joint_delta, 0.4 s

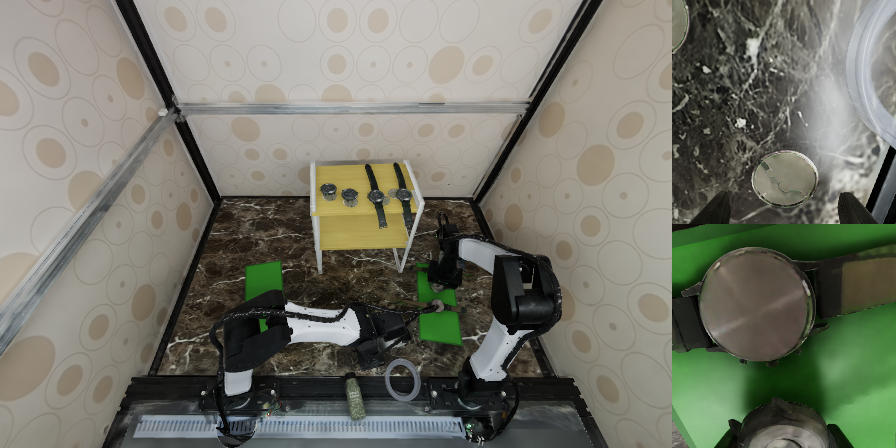R joints 2 104 64 -48 1 20, 319 -298 28, 1 -1 -100, -31 -95 0, 44. L joints -74 107 66 -38 1 5, 102 -52 29, 3 -19 -98, -98 -19 1, 59. Camera -119 53 876, 64 0 -77, 0 -100 1

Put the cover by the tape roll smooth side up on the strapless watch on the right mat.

R500503484513500500496 L502520484536500502501
